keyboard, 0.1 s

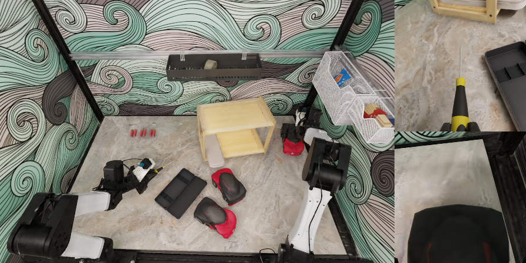R 446 784 677, 11 72 69, 99 1 -16, 94. L -214 777 454, 62 48 63, 63 19 -76, 15. Camera 859, -3 75 66, 100 4 0

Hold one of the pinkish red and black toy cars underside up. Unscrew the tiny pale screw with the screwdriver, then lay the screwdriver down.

R> f4 L> x15
